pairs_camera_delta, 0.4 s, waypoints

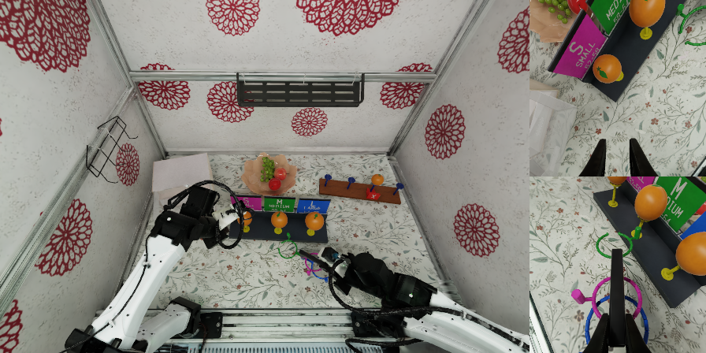R 189 277 756, -60 0 80, 55 -73 41, 14. L -130 158 748, 26 21 94, 51 80 -32, 21. Camera 894, 0 -63 -78

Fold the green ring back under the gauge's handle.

R: position x=-25 y=-9 z=-25 rotation rx=+16.6 ry=-17.8 rz=-28.3 grip=-14 | L: position x=+51 y=+34 z=-31 rotation rx=+1.4 ry=+14.2 rz=+40.0 grip=+1
